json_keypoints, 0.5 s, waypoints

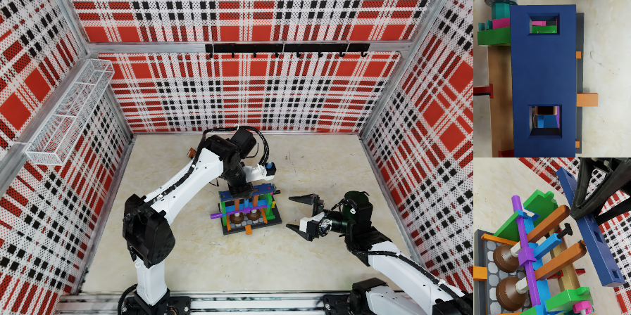R 231 -109 189, 33 92 -21, 72 -10 69, 78. L 301 29 201, 7 -33 -94, -98 -20 0, 30. Camera -121 64 886, 64 -1 -77, -1 -100 0
{"right": {"points": [190.5, -219.6, 214.3, 195.3, -104.3, 155.1, 265.8, -114.4, 222.8]}, "left": {"points": [292.3, 68.8, 314.4, 276.8, 24.1, 201.3, 325.6, 34.2, 201.6]}}

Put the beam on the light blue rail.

{"right": {"points": [190.7, -219.7, 214.3, 195.1, -104.4, 154.9, 266.0, -114.3, 223.0]}, "left": {"points": [293.0, 71.0, 305.2, 291.8, 28.3, 192.6, 311.4, 32.3, 192.6]}}
